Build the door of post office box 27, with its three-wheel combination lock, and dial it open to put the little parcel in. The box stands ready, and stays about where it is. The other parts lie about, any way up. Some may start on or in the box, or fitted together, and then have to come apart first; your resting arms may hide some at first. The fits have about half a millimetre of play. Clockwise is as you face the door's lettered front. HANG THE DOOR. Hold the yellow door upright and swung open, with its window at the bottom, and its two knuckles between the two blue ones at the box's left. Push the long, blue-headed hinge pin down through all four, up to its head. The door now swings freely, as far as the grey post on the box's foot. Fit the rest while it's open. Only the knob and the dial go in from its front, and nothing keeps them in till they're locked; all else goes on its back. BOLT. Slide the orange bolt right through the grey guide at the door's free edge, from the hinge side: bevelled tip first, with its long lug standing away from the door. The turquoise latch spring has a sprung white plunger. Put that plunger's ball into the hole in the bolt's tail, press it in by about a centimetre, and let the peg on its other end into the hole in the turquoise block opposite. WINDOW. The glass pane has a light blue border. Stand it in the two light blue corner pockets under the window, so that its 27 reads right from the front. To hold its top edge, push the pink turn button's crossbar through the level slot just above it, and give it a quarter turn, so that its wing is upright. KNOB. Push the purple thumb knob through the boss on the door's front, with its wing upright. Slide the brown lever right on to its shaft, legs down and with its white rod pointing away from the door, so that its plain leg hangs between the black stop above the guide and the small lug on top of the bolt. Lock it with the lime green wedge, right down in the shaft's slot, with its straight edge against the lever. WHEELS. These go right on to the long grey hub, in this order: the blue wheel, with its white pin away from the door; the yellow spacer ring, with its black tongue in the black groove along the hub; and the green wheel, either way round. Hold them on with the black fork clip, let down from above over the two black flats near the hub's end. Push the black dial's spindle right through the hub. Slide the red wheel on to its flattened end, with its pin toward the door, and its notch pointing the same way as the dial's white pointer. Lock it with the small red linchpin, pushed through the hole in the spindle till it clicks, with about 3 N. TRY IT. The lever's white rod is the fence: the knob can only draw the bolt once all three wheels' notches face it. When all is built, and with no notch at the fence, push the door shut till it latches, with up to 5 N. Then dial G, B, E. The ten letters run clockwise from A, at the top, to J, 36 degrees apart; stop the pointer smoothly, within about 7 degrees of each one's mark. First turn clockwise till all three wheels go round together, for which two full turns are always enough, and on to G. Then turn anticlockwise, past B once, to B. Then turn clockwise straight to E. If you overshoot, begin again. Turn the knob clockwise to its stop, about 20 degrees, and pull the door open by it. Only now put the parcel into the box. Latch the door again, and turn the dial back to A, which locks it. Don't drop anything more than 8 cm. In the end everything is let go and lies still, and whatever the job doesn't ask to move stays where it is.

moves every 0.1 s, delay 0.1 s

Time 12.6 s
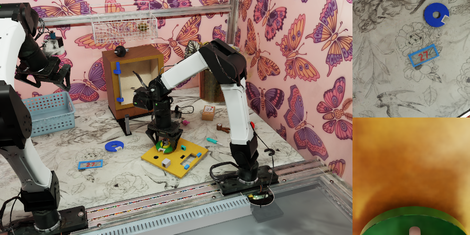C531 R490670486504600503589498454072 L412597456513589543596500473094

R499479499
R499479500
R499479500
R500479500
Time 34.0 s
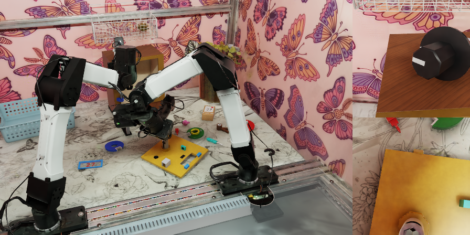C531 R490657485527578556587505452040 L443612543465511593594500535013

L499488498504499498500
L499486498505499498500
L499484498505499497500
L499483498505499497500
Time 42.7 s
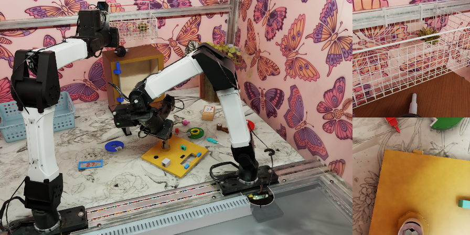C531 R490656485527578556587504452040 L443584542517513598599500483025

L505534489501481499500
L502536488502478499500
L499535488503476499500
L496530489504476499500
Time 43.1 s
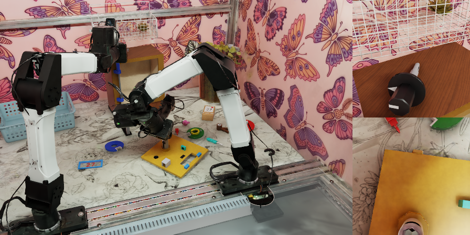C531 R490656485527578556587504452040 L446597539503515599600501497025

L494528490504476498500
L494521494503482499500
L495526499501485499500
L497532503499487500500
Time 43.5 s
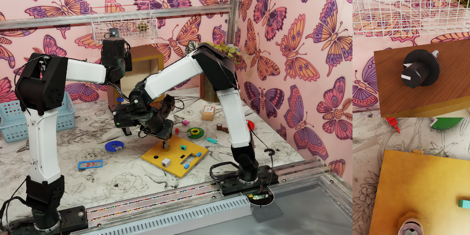C531 R490656485527578556587504452040 L445602535483509598598499518025

L500532504497490501500
L503533506496494502500
L502528507496496502500
L501524508497497501500
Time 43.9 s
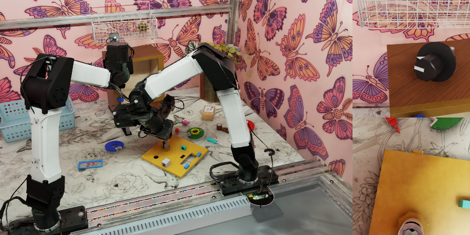C531 R490656485527578556587504452040 L443606536475509596597498525025

L500523509496498501500
L500521507496499501500
L502517506497499502500
L503516507497500502500
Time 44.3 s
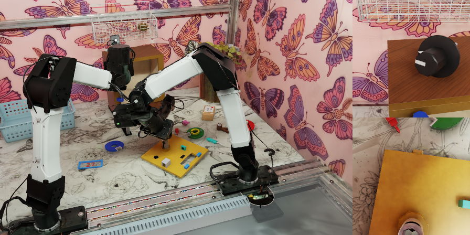C531 R490656485527578556587504452040 L443608537474509596597498526025

L502516510497500502500
L502518512496500502500
L501517515496500502500
L501514515497500502500
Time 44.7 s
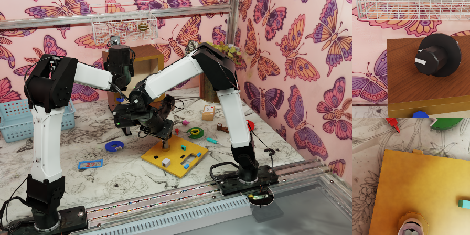C531 R490656485527578556587504452040 L443609538474509596596498527025

L501512514497500502500
L501513513497501502500
L502513511497501502500
L503514510496501502500
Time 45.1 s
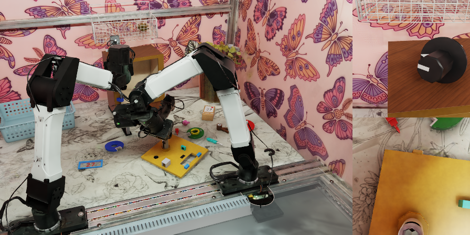C531 R490656485527578556587504452040 L442609540473509596596498528025

L504513508496501502500
L504514508496501502500
L503515507496501502494
L503515507496501502494
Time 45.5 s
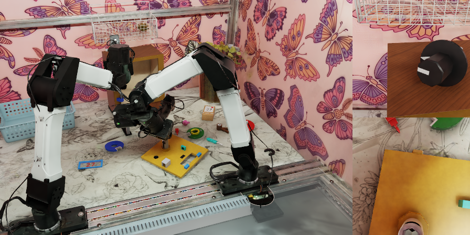C531 R490656485527578556587504452040 L442608541473509596596498527024

L503514506496501502488
L501511503497500502489
L500505501498500501491
L499503500499500501492
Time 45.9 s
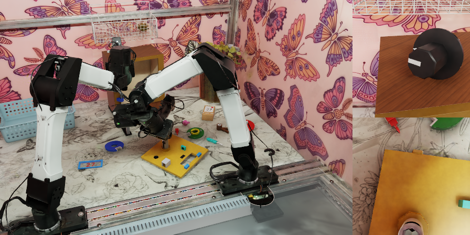C531 R490656485527578556587504452040 L443611542474510596597499526013

L499503500499500501495
L499503500499500501495
L499503500499500501504
L499503500
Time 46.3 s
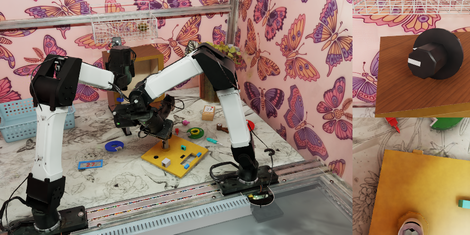C531 R490656485527578556587504452040 L443611542474510596597499526013

L499503500
L499503500
L499503500
L499503500
L499503500
L499503500
L499503500
L499503500
L499503500
L499503500
L499503500
L499503500
L499503500
L499503500
L499503500
L499503500
L499503500
L499503500
L499503500
L499502500
L501500499
L503498498
L503495498501500500500
L502492497502500500500
L502491497
L502488497504500499500
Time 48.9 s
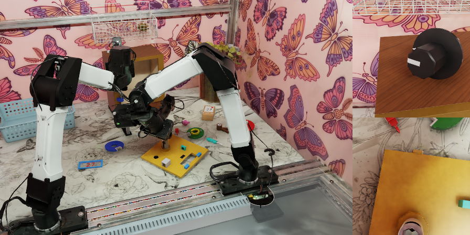C531 R490656485527578556587504452040 L443611542474510596597500526013

L502485497504500498500
L502483497505500498500
L502480497506500498500
L502477497507500497500
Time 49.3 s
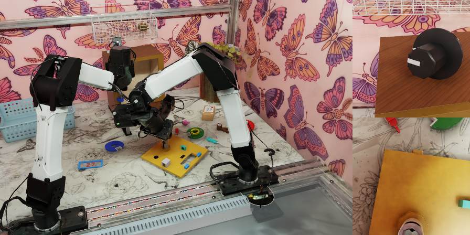C531 R490656485527578556587504452040 L443611542475510596597500526013

L502476497507500497500
L502473497508499497500
L502470497509499496500
L501468497509499496500
L501465496510499496500
L501463496511499495500
L501461496512499495500
L501458496513499495500
L501455496514499494500
L501454495514499494500
L501451495515499494500
L500448495515499493500
L500446495516499493500
L500443495516499493500
L500441494516499493500
L500439494516499493500
L501438495513500494500
L502436495510500496500
L502436496508500496500
L502436496507500497500
L501436496510501497500
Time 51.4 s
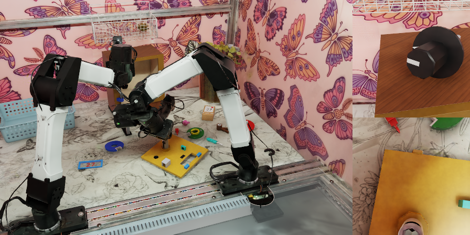C531 R490656485527578556587504452040 L443611542473515595596502527013

L501436496513501497500
L501436495515501496500
L501436496515501496500
L501436496515501496500
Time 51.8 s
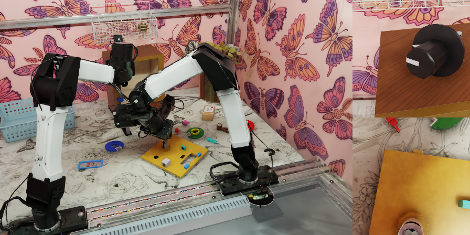C531 R490656485527578556587504452040 L443611542473517595596503527013

L501436496515501496500
L501436495515501496500
L501437496515501496500
L501437496516501496500
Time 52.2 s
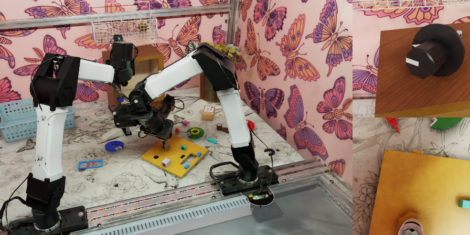C531 R490656485527578556587504452040 L443611542473519594596504527013

L501438496516501496500
L501440496516501496500
L502446496515501495500
L501460496512501495500
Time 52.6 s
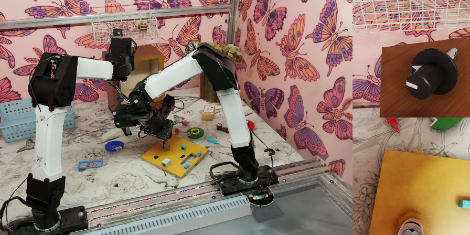C531 R490656485527578556587504452040 L444602542474513596597503526013

L502487498506500496500
L504513502
L504518503
L504517503
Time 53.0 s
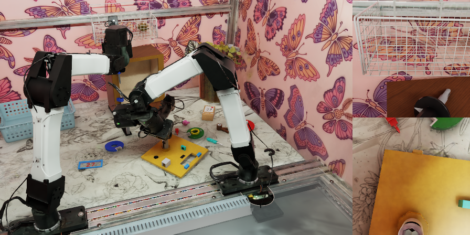C531 R490656485527578556587504452040 L443591541474504597597497526013

R500504500501501498500 L504512503497500500500
R500508500501502497500 L504507503496500500500
R501514502501503495500 L502500503494501501500
R501517504502503494500 L500493504493502502500
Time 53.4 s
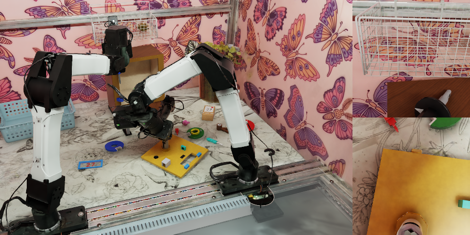C531 R490658485529578556587503451040 L443591541474503596596496526013

R501516505502503496500 L501489503493509502500
R500513506 L503492502493517503500
R499511507 L504497501493523504500
R500512508 L505494498494524504500
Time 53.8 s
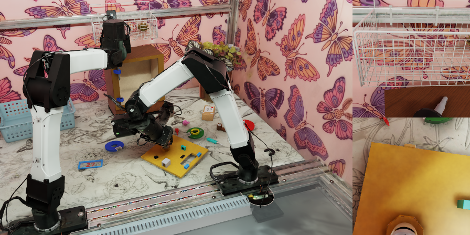C531 R491663485534577555586498450040 L442587543480505598598497520013

R502512508 L504493496495521503500
R502511507 L504491494496521503500
R501510507 L504488493497521503500
R501509506 L503487493498520503500
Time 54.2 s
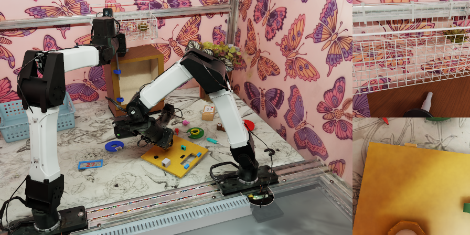C531 R491666486533577555586499449040 L443587544499509600600498501013

R501507505 L503485492499520503500
R501505505 L502482492500519503500
R501503504 L502482492500514502500
R501503504 L501482492501509502500
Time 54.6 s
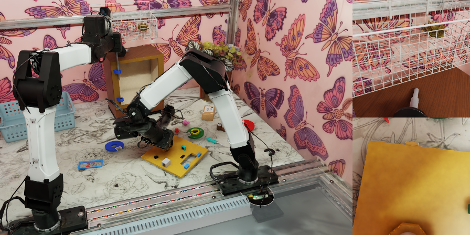C531 R491667486533577555586500448040 L444587544516512598599498484013

R502503504501499498460 L501482492502505502500
R502503503501499498460 L501482492502504502500
R502502502500499498479 L500482492502503502500
R502502501500500499479 L500482492502503501500
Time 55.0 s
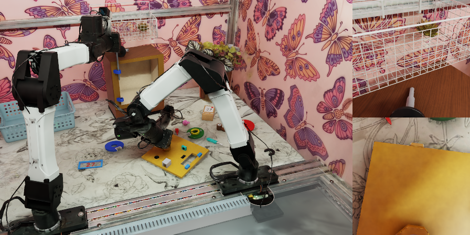C531 R491667487533576556586500449022 L444587544520512597598499480013

R502502501500500499479 L500483492
R502502501 L499483493
R502502501 L499484494
R502502501 L499493497
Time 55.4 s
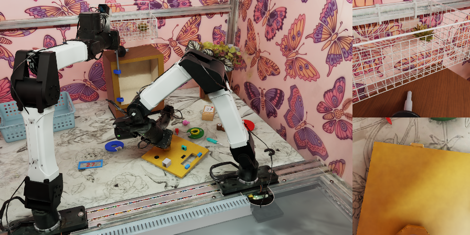C531 R491667487533576556586500449022 L444581542522509597597500477013

R502502501 L500514503496499501500
R502502501 L501528508493499502500
R502502501 L501530509493499502500
R502502501 L501530509493499501500
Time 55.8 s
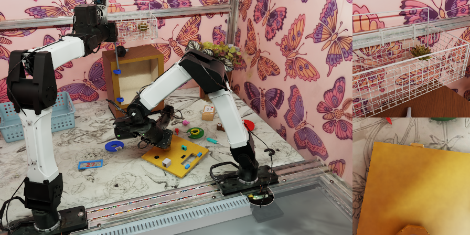C531 R491667487533576556586500449022 L444574540523504597597500477013

R502502501 L501527508494499501500
R502502501 L501521505495499501500
R502502501 L500511502497499500500
R502502501 L500502499
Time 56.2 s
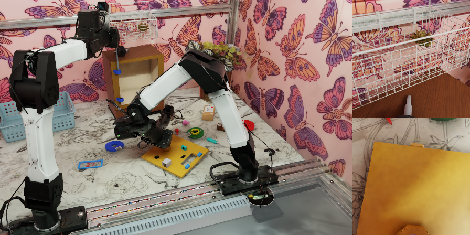C531 R491667487533576556586500449022 L444581542523510597597500477013

R502502501
R502502501
R502498501 L499498499
R502494501 L499496499
R501485503500499501490 L499494499
